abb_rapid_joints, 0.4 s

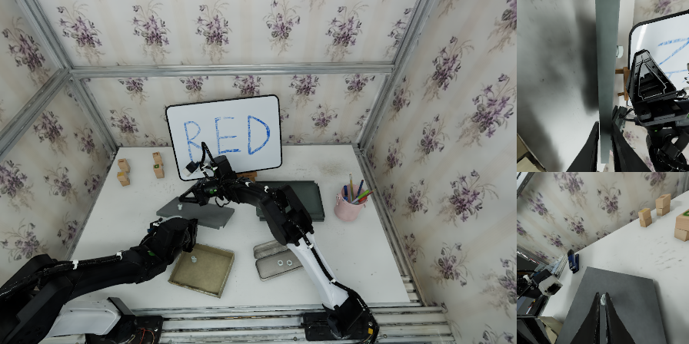R joints 37 146 110 6 -57 7, 392 185 100, -15 95 -26, 86 -1 -51, 5. L joints -40 75 23 18 -19 -104, 299 134 84, 82 -22 -53, 52 -14 85, 13. Camera -146 -66 863, 65 -2 -76, -2 -100 0
T_ROB_R: MoveAbsJ [36.7,146.1,109.8,5.8,-57.4,6.7], vmax, fine, tool0;
T_ROB_R: g_MoveTo 4.7;
T_ROB_L: MoveAbsJ [-39.9,75.2,22.7,17.7,-19.0,-103.8], vmax, fine, tool0;
T_ROB_L: g_MoveTo 13.2;

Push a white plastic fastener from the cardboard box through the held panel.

T_ROB_R: MoveAbsJ [37.9,148.1,109.3,7.4,-56.2,7.6], vmax, fine, tool0;
T_ROB_R: g_MoveTo 4.6;
T_ROB_L: MoveAbsJ [-40.0,75.0,23.8,15.9,-19.0,-104.2], vmax, fine, tool0;
T_ROB_L: g_MoveTo 0.0;
